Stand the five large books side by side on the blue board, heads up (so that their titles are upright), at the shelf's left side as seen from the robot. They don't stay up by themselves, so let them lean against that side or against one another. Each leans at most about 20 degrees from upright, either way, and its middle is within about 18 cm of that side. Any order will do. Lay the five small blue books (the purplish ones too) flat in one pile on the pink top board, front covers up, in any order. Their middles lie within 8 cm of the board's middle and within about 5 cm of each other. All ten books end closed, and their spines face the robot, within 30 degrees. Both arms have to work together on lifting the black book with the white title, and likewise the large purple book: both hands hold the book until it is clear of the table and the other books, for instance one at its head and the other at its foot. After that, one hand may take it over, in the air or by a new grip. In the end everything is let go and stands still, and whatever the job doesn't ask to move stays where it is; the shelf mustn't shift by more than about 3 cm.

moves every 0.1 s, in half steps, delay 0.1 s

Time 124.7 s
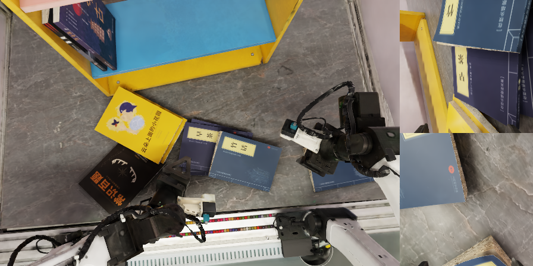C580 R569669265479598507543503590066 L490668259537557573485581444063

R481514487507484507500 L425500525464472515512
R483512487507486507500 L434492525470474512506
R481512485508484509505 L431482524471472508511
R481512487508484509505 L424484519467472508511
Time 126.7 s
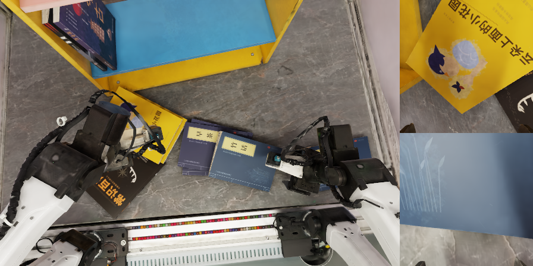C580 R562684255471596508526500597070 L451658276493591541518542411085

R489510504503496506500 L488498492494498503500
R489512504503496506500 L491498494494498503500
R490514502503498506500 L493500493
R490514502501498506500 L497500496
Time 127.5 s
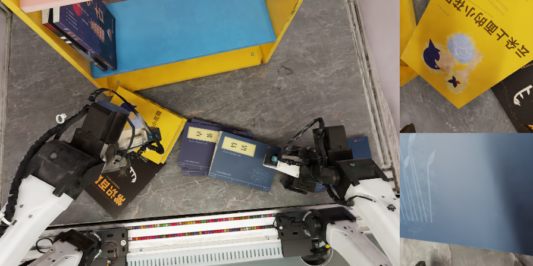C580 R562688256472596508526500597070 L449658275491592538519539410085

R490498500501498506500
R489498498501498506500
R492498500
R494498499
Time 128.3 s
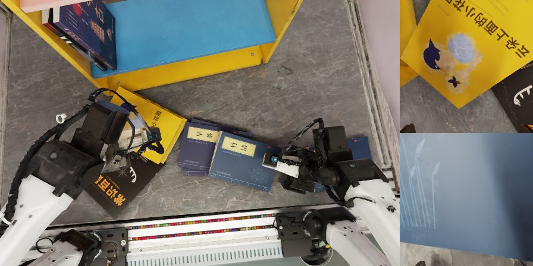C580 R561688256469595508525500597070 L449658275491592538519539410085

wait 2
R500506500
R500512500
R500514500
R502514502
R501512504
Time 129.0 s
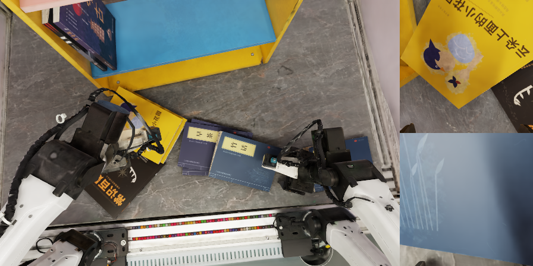C580 R561690255469595507525501597070 L449658275491592538519539410085

R501514506
R501516504
R503514504
R503514504
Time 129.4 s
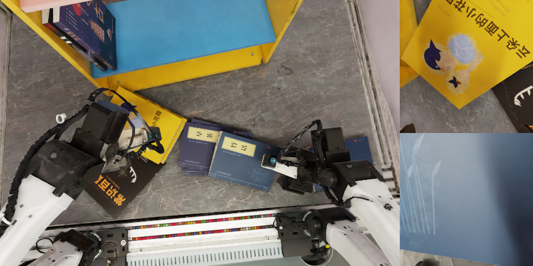C580 R560690255468594508525500597070 L449658275491592539519540410085

R505514503
R504514501
R504514501
R504514501
R504514501
R504514501
R504514501
R506514501
R506514501
R504514501
R504514501
R504502501
R506490501
R491492506
R475496509
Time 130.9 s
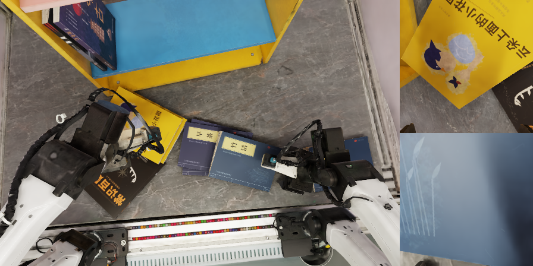C580 R560690255468594508524500597070 L449658275491592539519540410085

R460496516
R456496527501504496500
R454494535502508498500
R451494540504508497500
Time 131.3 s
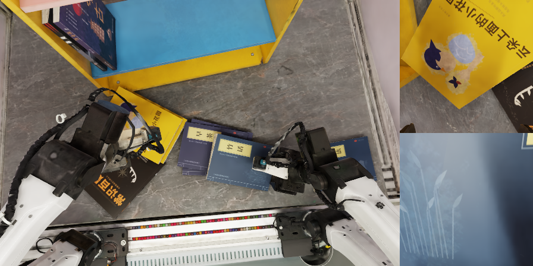C580 R553690255468594505519501598070 L449658275491592539519540410085

R449494541504508499500
R500500500500500500500
R500500500
R510500498
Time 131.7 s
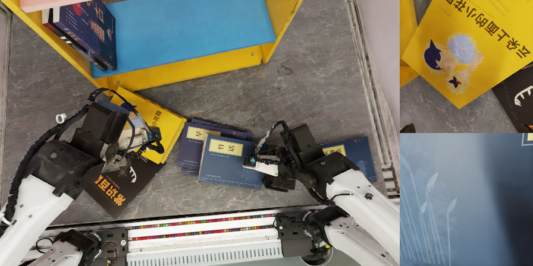C580 R549690256468595504519502598070 L449658275491592539519540410085

R504500499
R504500499
R504500499
R516496497
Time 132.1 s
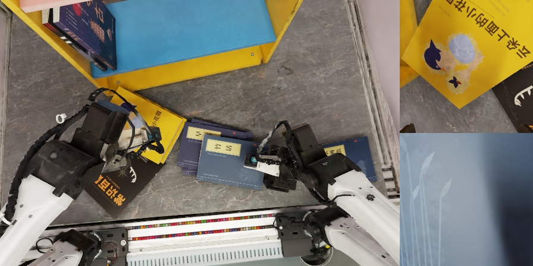C580 R549690256468595504519502598070 L449658275491592539519540410085

R525492493
R529488492
R526478489
R526470485
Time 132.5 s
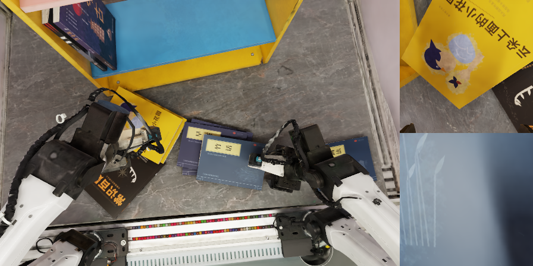C580 R552688256468594505520501598070 L449658275491592539519540410085

R518472488
R509478496
R500484502
R499488506
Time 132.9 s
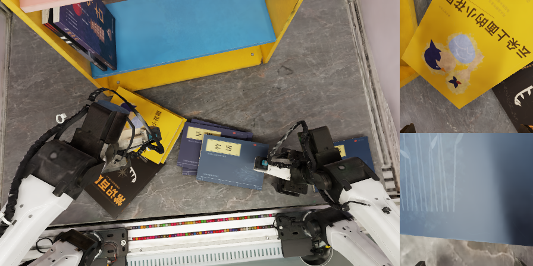C580 R555686253468595503519503598070 L449658275491592539519540410085

R498486511
R498486511
R498488511
R499494506
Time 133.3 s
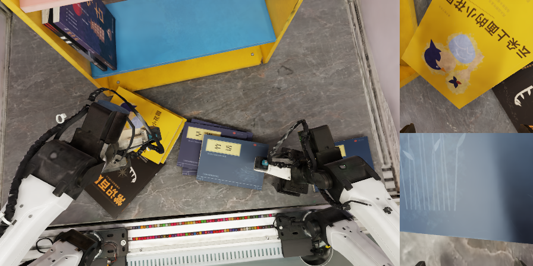C580 R555685254468595504518503598070 L449658275491592539519540410085

hold
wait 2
R500510502502504500500
R500520502504506499500
R500524502506508499500
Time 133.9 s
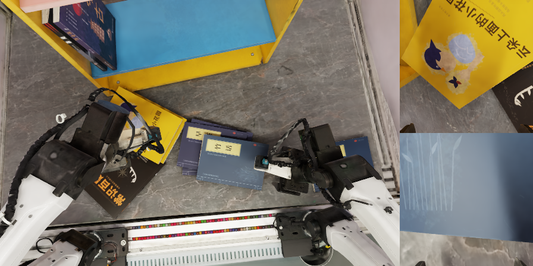C580 R555685254468595504519502598070 L449658275491592539519540410085

R502530498504508497500
R504530497504508497500
R504524499504504497500
R504524497
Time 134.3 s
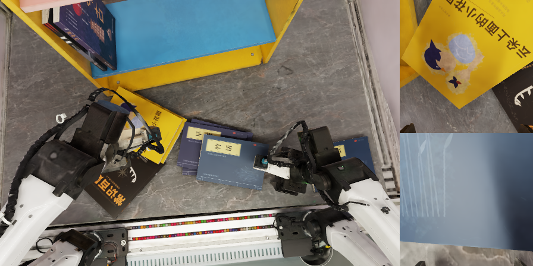C580 R554687254467594506521501598070 L449658275491592539519540410085

R506524497
R505526495
R505528495
R505522495
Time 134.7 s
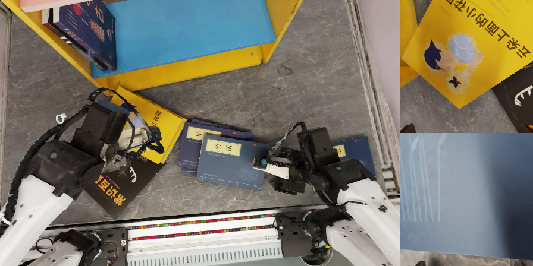C580 R554689255467594507522501598070 L449658275491592539519540410085

R505518495
R505516495
R507516493
R507516493
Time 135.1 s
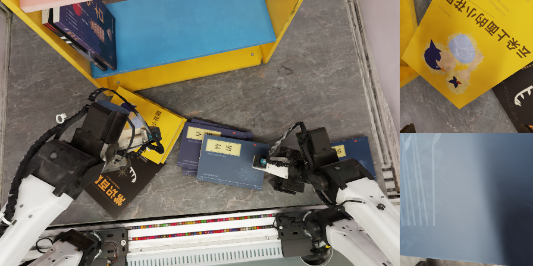C580 R554690255467594507522500598070 L449658275491592539519540410085

R507512493
R505510495
R505510495
R505510495
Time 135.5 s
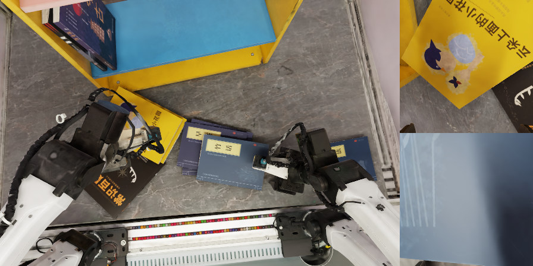C580 R554690255467594507522500597070 L449658275491592539519540410085

R505510493
R507510493
R505510493
R505510493
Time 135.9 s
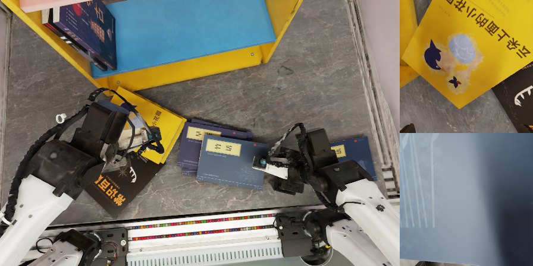C580 R554690255467594508523500597070 L449658275491592539519540410085

R505510495
R505510495
R505510495
R505500495
R505490495
R496492501
R487492509
R479492516
R475490527
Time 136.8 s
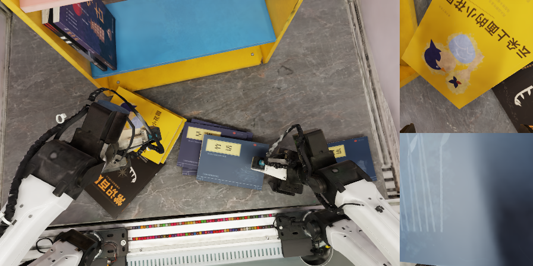C580 R553690254469595506521500598070 L449658275491592539519540410085

R470490534
R468490537
R458490535
R453492532
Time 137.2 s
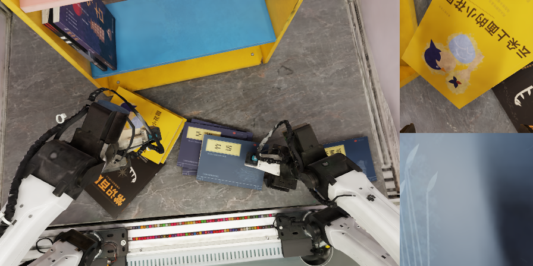C580 R549690257470595505521501598070 L449658275491592539519540410085

R460492524
R462492526
R464492523503502504500
R464492523
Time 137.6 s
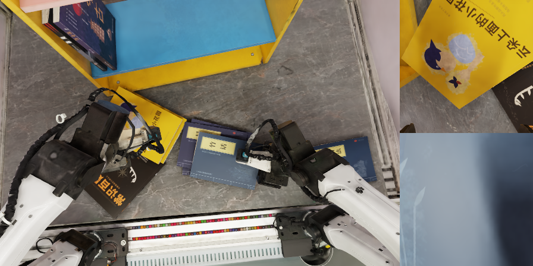C580 R544690259470595505521501598070 L449658275491592539519540410085

R468492523
R471492520
R471492520
R471492520
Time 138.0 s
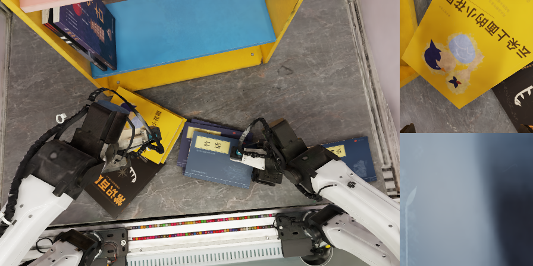C580 R541690260470595505521501598070 L449658275491592539519540410085

R500500500500500500500
R500500500
hold
hold
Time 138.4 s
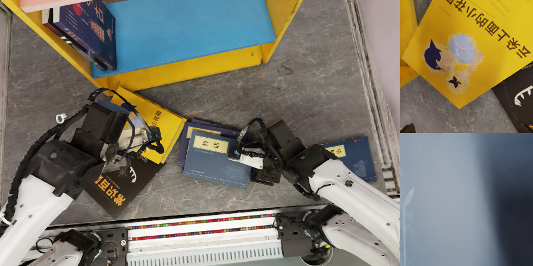C580 R540690261470595506521501598070 L449658275491592539519540410085

R515496495
R523492491
R526488489
R526474489
R525462491
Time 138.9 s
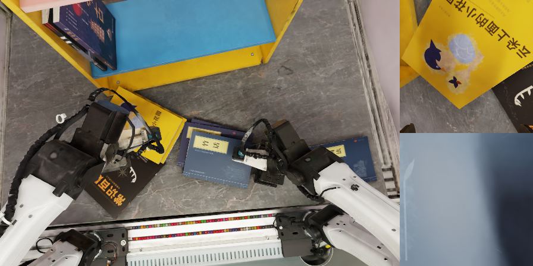C580 R543689260471595506522501598070 L449658275491592539519540410085

R517468493
R507476495
R498482500
R493482505
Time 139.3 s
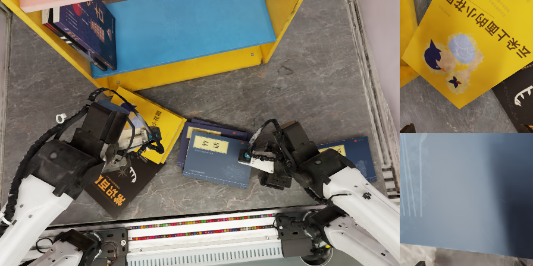C580 R547687257472596505522501598070 L449658275491592539519540410085

R492482510
R492482510503498506500
R492484510503498506500
R493488507
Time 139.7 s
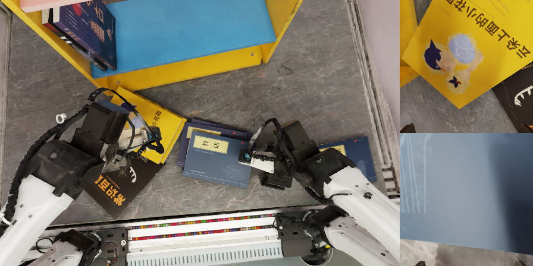C580 R546686258472596505521501598070 L449658275491592539519540410085

R494492503
R496496503
hold
hold
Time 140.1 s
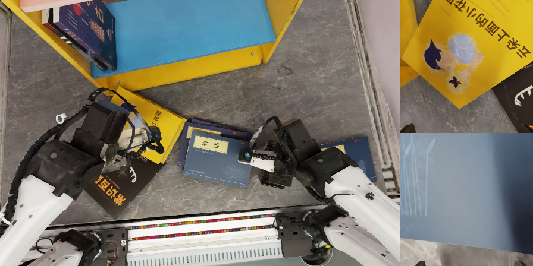C580 R546685258470595505520501598070 L449658275491592539519540410085

hold
R500510500
R500518502502502502500
R500522500
R502528498
R503532493
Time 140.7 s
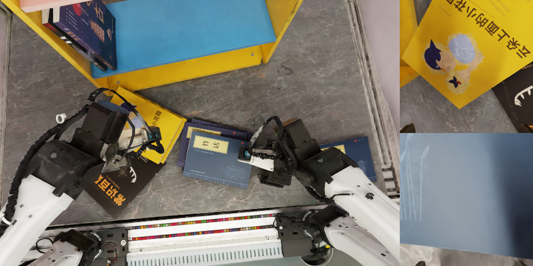C580 R545685260469595507521499598070 L449658275491592539519540410085

R505528493
R504528491
R504526491
R504530489
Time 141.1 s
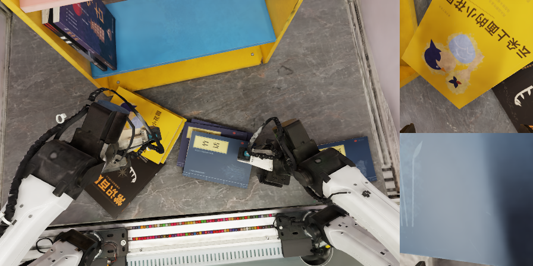C580 R545687260469595508521499598070 L449658275491592539519540410085

R504530491
R504526489
R504522491
R504518489
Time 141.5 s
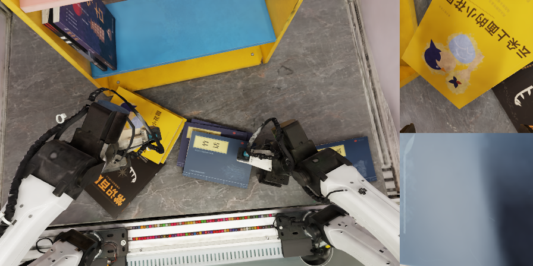C580 R545689260469595508521499598070 L449658275491592539519540410085

R506518489
R506518487
R508518486
R506514489
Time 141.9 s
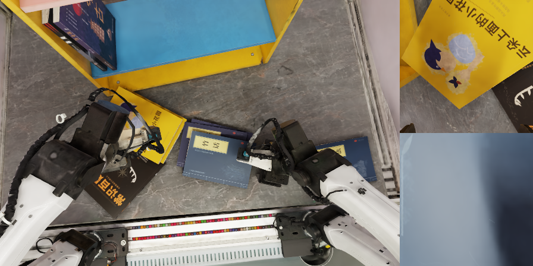C580 R545689260469595508521499598070 L449658275491592539519540410085

R503510493
R503510493
R505510493
R505510495
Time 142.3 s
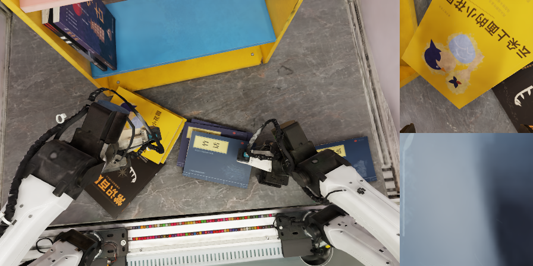C580 R545690259468595507521500598070 L449658275491592539519540410085

R507508495
R507508495
R507508495
R505508495
R505508495
R505508495
R507498495
R507488495
R498488498
R489488504
R480488512
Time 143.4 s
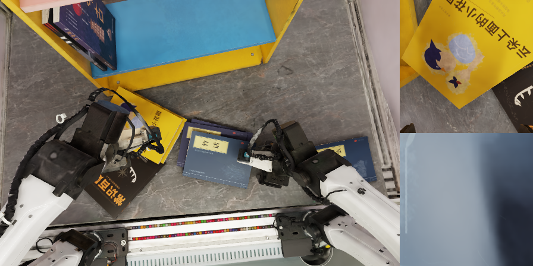C580 R545690259469595506521501598070 L449658275491592539519540410085

R475488517
R472488522
R472488524
R478488521
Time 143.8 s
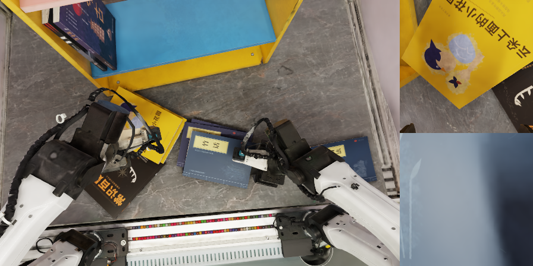C580 R542690259469595504521502598071 L449658275491592539519540410085

R479488520
R479488520
R478490521
R476490521
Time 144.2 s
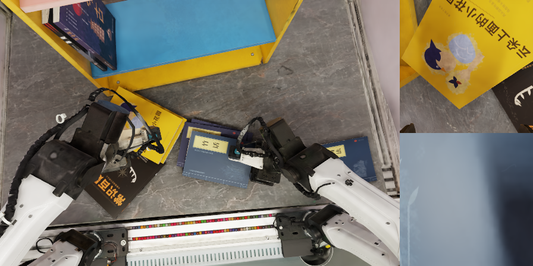C580 R539690260469595504521503598071 L449658275491592539519540410085

R476490521506500501500
R481490520506500501500
R485490517506500501500
R487490517506500501500
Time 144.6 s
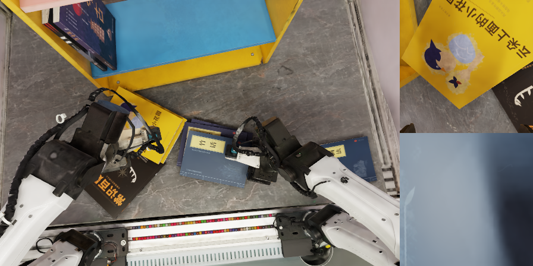C580 R538690261470595504521503598071 L449658275491592539519540410085

R487490517506500501500
R487490517506500501500
R487490517506500501500
R487490517507502503500
R487488517507502503500
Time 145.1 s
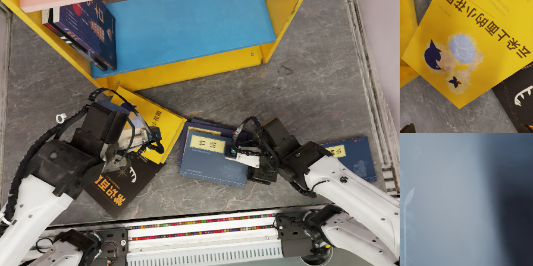C580 R538690261470595504521502598071 L449658275491592539519540410085

R487488517507502503500
R487490517507500503500
R489490516505500503500
R491490516505500503500
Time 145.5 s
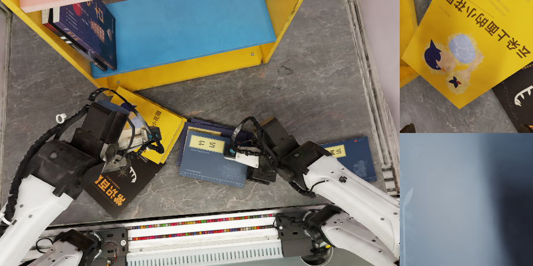C580 R537689261471596504521502598071 L449658275491592539519540410085

R492490514505500503500
R494492511505500503500
R495494507
R495494507
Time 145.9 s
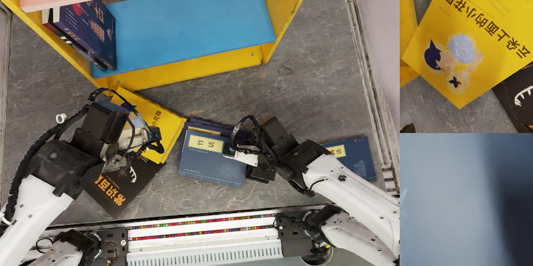C580 R537689262471595505521502598071 L449658275491592539519540410085

R497494507
R497494507
R497496507
R499496504
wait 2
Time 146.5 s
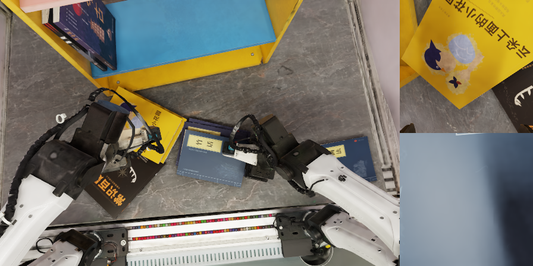C580 R536688263469595507521500598071 L449658275491592539519540410085

R501500496
R503502493
R503502493
R503502493
R509498494
R514492497
R519464494
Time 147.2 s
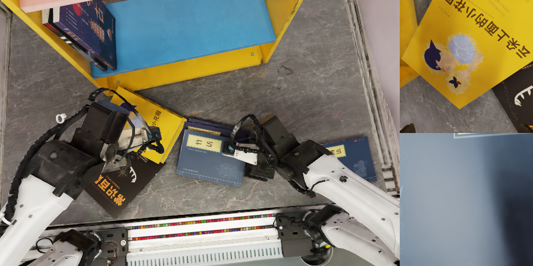C580 R536688264469595508521499598071 L449658275491592539519540410085

R526440487495500497500
R528440476491500496500
R534462463482514489500 L499502504
R541490449471530485500 L500504510
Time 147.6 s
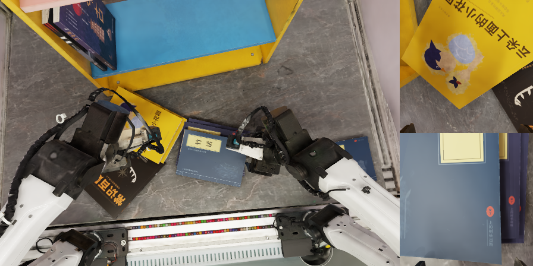C580 R536675268464592515522493597071 L449658275491592539519540410085

R540502443466544482500 L501506516
R535498448468554482500 L502508522
R523490451472558481500 L505506526
R515488452473560479500 L506502529
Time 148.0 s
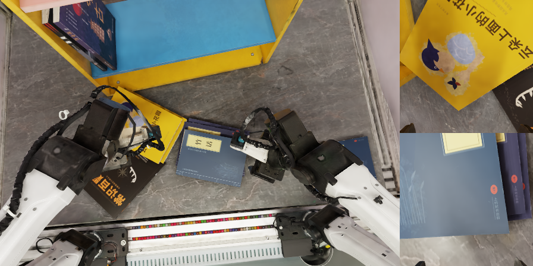C580 R538672263469594511540502592071 L449660277489592537519538410085

R505488450475562478500 L508502531504504497500
R499486451477564478500 L506504533504504497500
R488488449480566479500 L506506533504504497500
R484490450482566479500 L508506533504504497500
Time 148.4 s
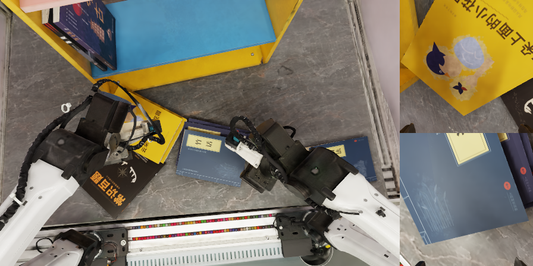C580 R533667257473596511557507582071 L449661280489592537520538410085

R476498450484566479506 L511506535503504495500
R472502450486566478506 L511506535503504495500
R468508449490566480500 L509508535503504495500
R464510452494566481500 L508508533503504495500
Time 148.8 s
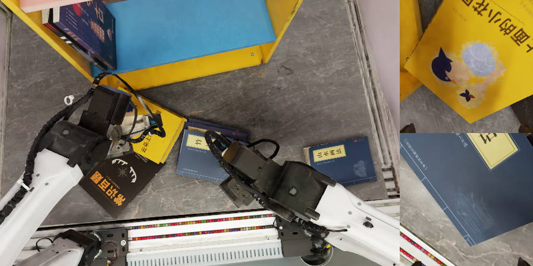C580 R523664249477597509575511566076 L449663284489592537520539410085

R465518456497570482500 L508508533503504495500
R466524460499572482500 L509508535503504495500
R472534471501574484500 L508508533503504495500
R475540478503574483500 L506508533504504497500
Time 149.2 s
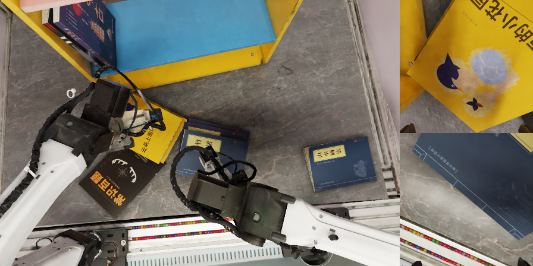C580 R511665239484598510591511541076 L448666288489592537520538410085

R484544493505572483500 L506508529504506497500
R486546503507570484500 L508508529503506495500
R496548513509564484500 L507506527503504495500
R503548518511560484500 L507504525503504495500
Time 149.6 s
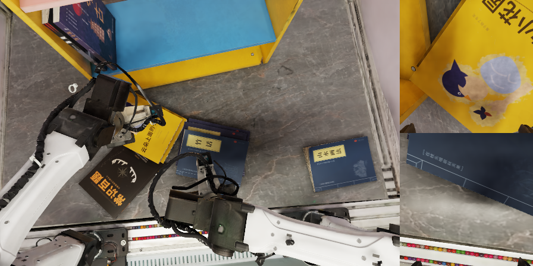C580 R505670237490599512599508515076 L448668291489592537520539410085

R513546524511554484500 L509502523503504495500
R517544525511548484500 L508502519504504497500
R522542528511544484500 L508502519504504497500
R525540532511542482500 L507502517504504497500
